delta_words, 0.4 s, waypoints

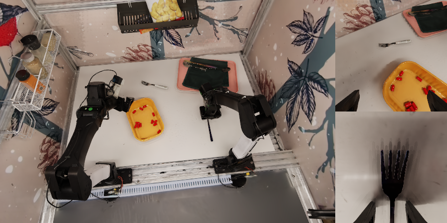R 203 932 459, 0 100 2, 100 0 10, 39. L -225 735 482, 35 62 70, 90 0 -45, 88. Camera 945, -2 88 48, 100 2 0

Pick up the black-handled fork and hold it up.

R right 1 down 2 near 2 tipnear 1 close 39 L ccw 1
